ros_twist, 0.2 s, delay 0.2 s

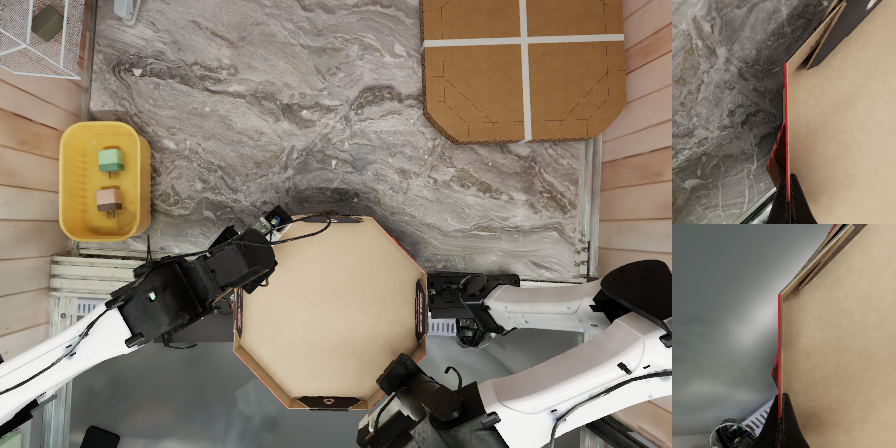R -133 -115 122, -17 15 -97, 73 68 -3, 1. L 115 125 117, 24 -26 -93, -74 -68 0, 1. Camera 139 -13 739, 2 0 -100, -3 -100 0

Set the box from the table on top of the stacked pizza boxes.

right_twist: {linear: {x: 0.000, y: 0.000, z: 0.000}, angular: {x: 0.00, y: 0.00, z: 0.00}}
right_gripper: {position: 0.000}
left_twist: {linear: {x: 0.000, y: 0.000, z: 0.000}, angular: {x: 0.00, y: 0.00, z: 0.00}}
left_gripper: {position: 0.000}
